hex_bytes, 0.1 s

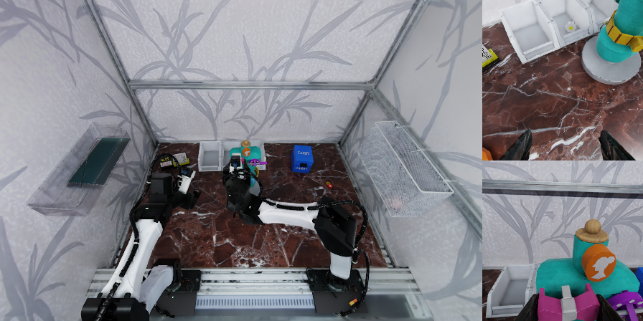R -8 601 481, 4 2 100, 100 -2 -4, 47. L -193 694 408, 32 65 69, 91 0 -42, 56. Camera 887, 1 77 63, 100 -1 0

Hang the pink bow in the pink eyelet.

80580680480080080098380080080080080080060F
